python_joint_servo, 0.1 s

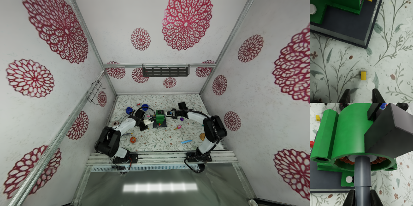R joints 17 100 59 -12 -43 -71, 355 -71 107, 24 78 -58, 91 4 42, 18. L joints -23 85 47 -34 18 44, 256 138 56, 16 -40 -90, -95 -33 -2, 28. Camera -137 65 878, 65 -1 -76, -2 -100 0
right.servo_j([0.305, 1.740, 1.026, -0.212, -0.742, -1.234])
right.gripper.move(0.018)
left.servo_j([-0.400, 1.492, 0.825, -0.586, 0.311, 0.776])
left.gripper.move(0.028)

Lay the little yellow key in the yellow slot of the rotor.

right.gripper.move(0.000)
left.servo_j([-0.431, 1.586, 0.762, -0.434, 0.303, 0.735])
left.gripper.move(0.027)
